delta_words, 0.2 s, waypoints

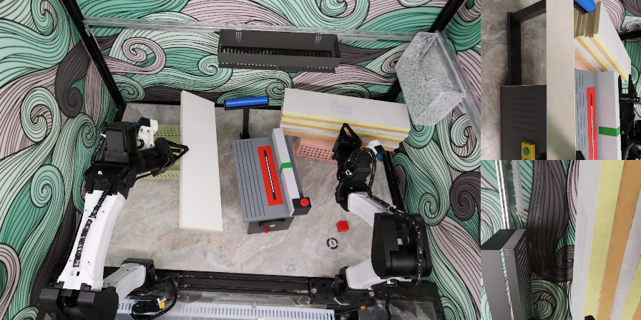R 354 753 571, 11 0 99, 0 100 0, 29. L -144 676 431, 66 49 56, 56 -82 6, 15. Camera 1000, 2 86 51, 100 -2 0

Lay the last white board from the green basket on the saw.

R right 0 cw 1 open 1 L right 60 up 34 near 13 tipaway 4 ccw 4 tipright 14 close 15
